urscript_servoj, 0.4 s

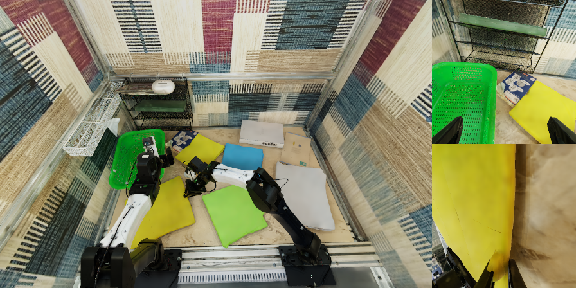R joints 53 142 114 -37 -33 39, 269 200 24, -23 61 -75, 26 -71 -66, 15. L joints -2 63 40 8 -6 -7, 387 305 246, 96 7 -28, 10 -99 9, 91. Camera -112 60 890, 63 -1 -77, -3 -100 -1
servoj([0.9216, 2.4803, 1.9898, -0.6380, -0.5806, 0.6872]) # right
rq_move(212) # right
servoj([-0.0371, 1.1041, 0.6921, 0.1464, -0.1095, -0.1209]) # left
rq_move(0) # left

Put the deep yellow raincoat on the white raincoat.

servoj([0.9280, 2.4887, 1.9814, -0.6430, -0.5574, 0.6990]) # right
rq_move(255) # right
